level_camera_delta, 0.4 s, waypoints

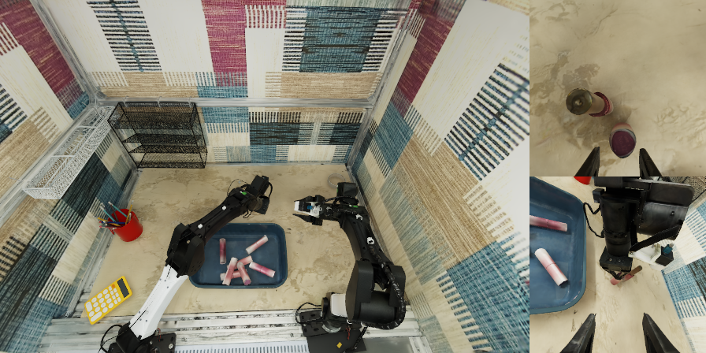R 133 707 470, -81 43 40, 14 -51 85, 44. L -5 848 582, 21 84 51, 92 1 -39, 36. Camera 911, 1 75 66, 100 -2 0

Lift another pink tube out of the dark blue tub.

R500500500500500500499 L495442481503512500501
